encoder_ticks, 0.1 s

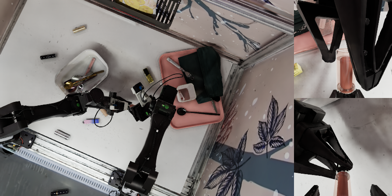R joints 2 113 90 -72 -38 -52, 350 -190 122, -9 63 -77, 76 -46 -46, 60. L joints -46 123 72 24 24 18, 342 -154 88, 28 -86 -43, -96 -25 -11, 20. Camera 321 -254 1115, 8 4 -100, 39 -92 0
2070,3332,3073,1230,1613,1458,60,1521,3444,2866,2326,2315,2247,20

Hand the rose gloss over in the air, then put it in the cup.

2070,3329,3073,1231,1614,1459,60,1520,3443,2869,2324,2314,2245,0
